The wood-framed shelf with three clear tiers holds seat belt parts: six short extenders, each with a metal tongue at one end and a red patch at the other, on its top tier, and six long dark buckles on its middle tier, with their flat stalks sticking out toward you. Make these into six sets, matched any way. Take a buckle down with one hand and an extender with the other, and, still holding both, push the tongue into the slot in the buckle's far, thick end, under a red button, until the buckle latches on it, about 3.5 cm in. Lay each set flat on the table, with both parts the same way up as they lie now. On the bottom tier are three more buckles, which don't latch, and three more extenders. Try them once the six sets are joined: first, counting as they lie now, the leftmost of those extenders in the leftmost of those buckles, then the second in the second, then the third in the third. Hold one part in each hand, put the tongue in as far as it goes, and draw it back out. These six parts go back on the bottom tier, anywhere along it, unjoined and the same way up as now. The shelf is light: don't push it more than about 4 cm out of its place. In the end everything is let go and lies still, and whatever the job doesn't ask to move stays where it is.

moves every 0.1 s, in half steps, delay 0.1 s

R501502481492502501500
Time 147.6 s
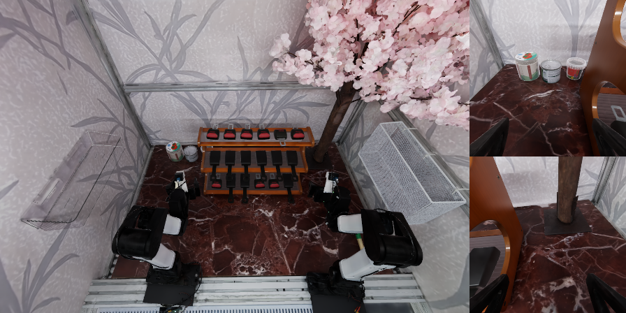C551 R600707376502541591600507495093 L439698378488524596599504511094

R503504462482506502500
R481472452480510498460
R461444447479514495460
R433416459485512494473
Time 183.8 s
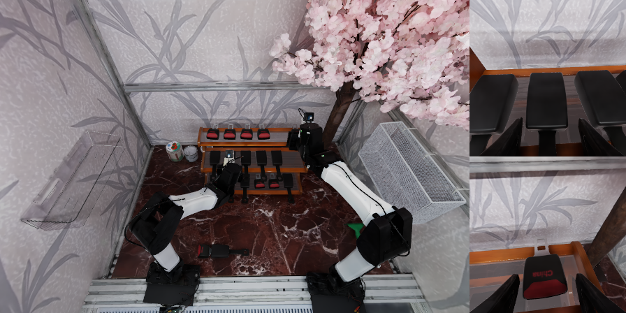C551 R567652403508543590600501491068 L493684391504539592600502495063

R493504513 L496488509
R491496509503494500500 L494488508
R493492507504494501500 L494490508
R494490505504494501500 L494490508
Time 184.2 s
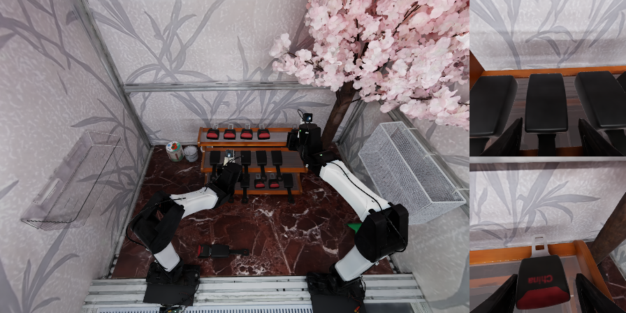C551 R568654404508544589600500491068 L493684391504538592600502495063

R494490505504494501500 L495492506
R494490505506496499500 L496494505
R494492505 L499496502
R495494504
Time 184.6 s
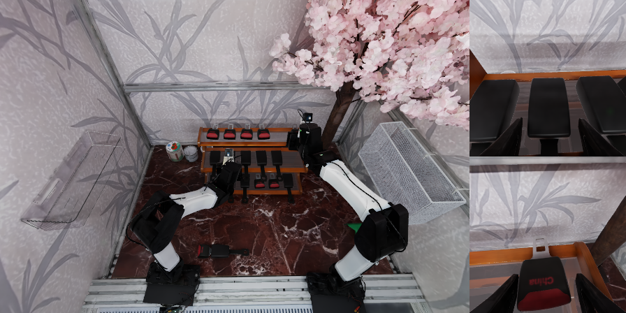C551 R568653405507543590600500492068 L492683392504537593600502495063

R494498501
R496502499
R498504499
R501506498
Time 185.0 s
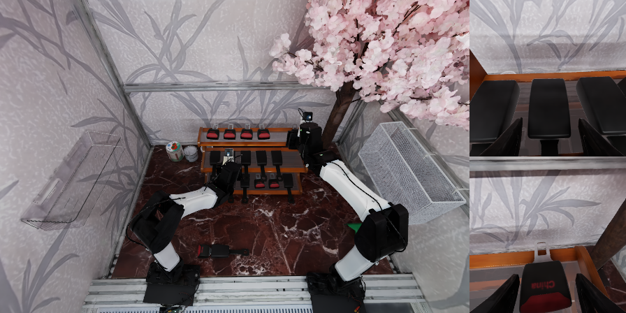C551 R567652405506541591600500493068 L492683392504536593600502495063

R500506497
R500506497
R501506498
R501506498
R501506498
R500506497497500500460 L500502500500500500460
R501506498497500500460 L500502500500500500460
R501506498497500500460 L500502500500500500460
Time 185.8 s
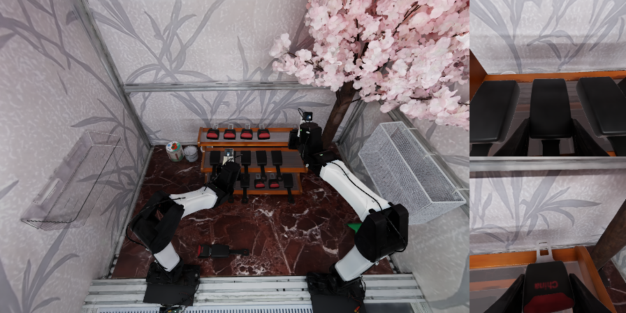C551 R567652405506541591600501493051 L492683392504536593600502495046

R501506498497500500460 L500502500500500500460
R500506497497500500460 L500502500500500500460
R501494488494500498490 L495492494495498504490
R505484479491502496490 L489482487493498507490
R500470446490500497490 L490458459491500509490
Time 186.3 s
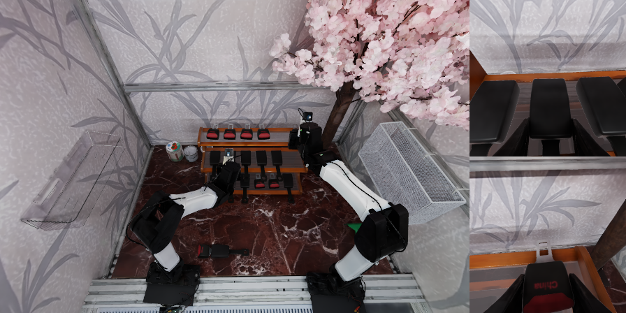C551 R567652405506542591600500493051 L492683392504537593600502495046

R495454415492498497490 L492436430493502507490
R477450372497476500490 L507422411497526500490
R462446344502454504490 L528422404501548496490
R457452328508428506490 L533452403501574496490
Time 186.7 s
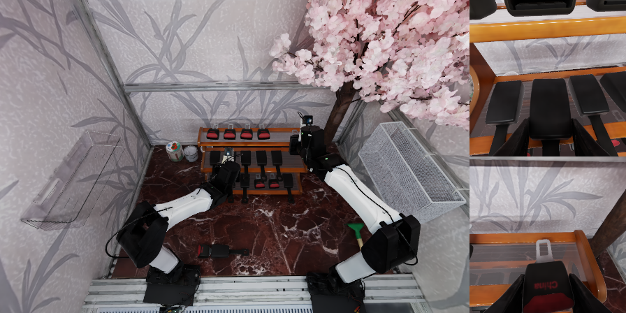C551 R565651393501548588600499499051 L492673384510539592599503488046

R445458327511408508490 L542482402498592499490
R439484345515400506490 L537502401498600503490
R439506362520398507490 L533502400499602502490
R438540381518398506490 L531504392503602500490
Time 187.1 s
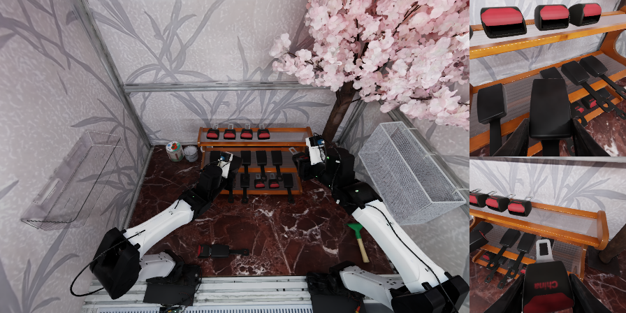C551 R560650367466546582593502538051 L495668371544538581588500452046

R435556392521398505490 L533506383505604496490
R436562394523398506490 L530526373505604496490
R440564392524398508490 L525538367506604495490
R444564390523400509490 L520560359506602495490
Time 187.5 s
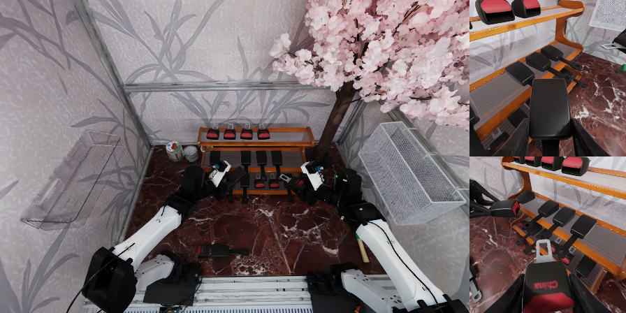C551 R555668351434547558568506573051 L496670358575537555559500419046

R448564391525402510490 L514570355507600493490
R451572398522406511490 L513574359506594492490
R454580403517412510490 L512576368506588492490
R448562432515432506490 L527562401506568495490
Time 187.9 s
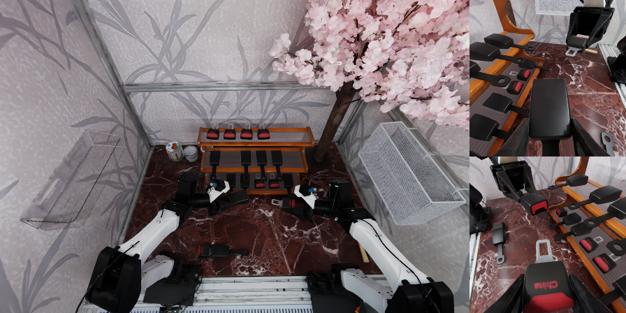C551 R548684338415545525531504595051 L497682341591537519520501402046

R440542459516450505490 L539548429507548497490
R441512472513468507490 L544526450502530497490
R450496481506482509490 L541514460497518498490
R470486491504492508490 L523504475495510496490
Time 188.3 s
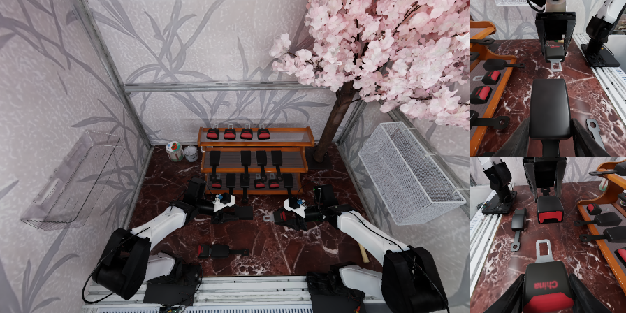C551 R540694331411546505507502600051 L502690332593538499498502400046

R484484495500498507490 L511504485494504498490
R493484500 L503506490
R495488496 L502506487494502498490
R495488496 L502506487
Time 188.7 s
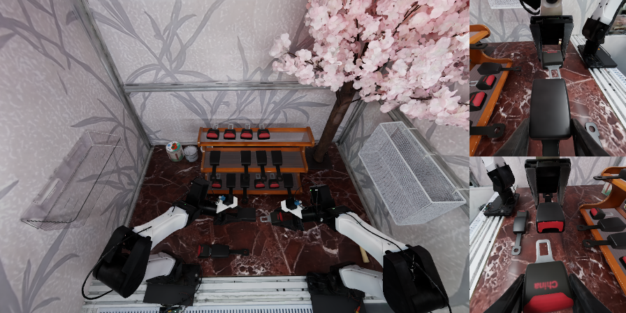C551 R538694330411545504505502600051 L504690331593537497496503400046

R496488495 L501506486496502499490
R496488495 L501506488
R496488495 L501502491
R498490496 L502498494
